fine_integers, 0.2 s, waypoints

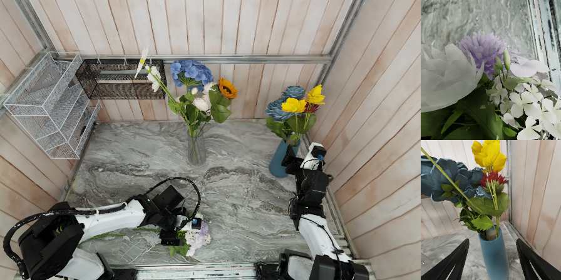R 352 -380 258, 99 -16 2, -16 -97 -16, 80. L 148 49 36, -7 -43 -90, -99 15 1, 85. Camera -117 -42 901, 63 -2 -77, -3 -100 0
35154,-37954,25761,21669,-3521,22392,7977,14842,4890,3644,18039,-20981,4024,8506

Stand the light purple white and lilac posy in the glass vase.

31964,-35957,24275,22548,-2344,22419,7987,14779,5003,3427,18128,-20879,4083,8499
